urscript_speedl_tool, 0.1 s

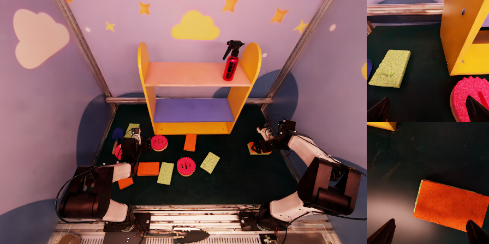R 444 715 400, -12 92 38, 97 3 25, 93. L -243 716 446, 0 43 90, 100 2 -1, 98. Camera 799, 1 78 63, 100 -1 0

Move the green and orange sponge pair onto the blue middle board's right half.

speedl(in_tool([0.000, -0.015, 0.005, -0.36, 0.13, 0.59]), a=5) # right
rq_move(12) # right
speedl(in_tool([0.000, 0.000, 0.000, 0.00, 0.00, 0.00]), a=5) # left
rq_move(0) # left
